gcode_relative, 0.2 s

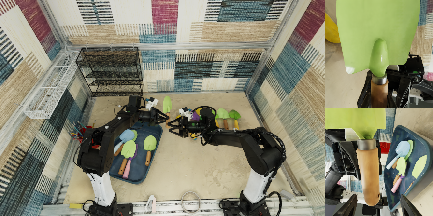R 344 16 168, 11 99 -13, 8 -14 -99, 64. L 388 40 184, 4 -96 -27, -15 -27 95, 22. Camera -116 64 876, 64 -1 -77, -3 -100 -1

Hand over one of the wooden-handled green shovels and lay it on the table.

T1 G91 G1 X0.0 Y2.4 Z-0.7 A0.0 B0.0 C0.0 S65.3
T2 G91 G1 X-0.7 Y1.5 Z-0.4 A0.4 B0.3 C0.4 S0.0
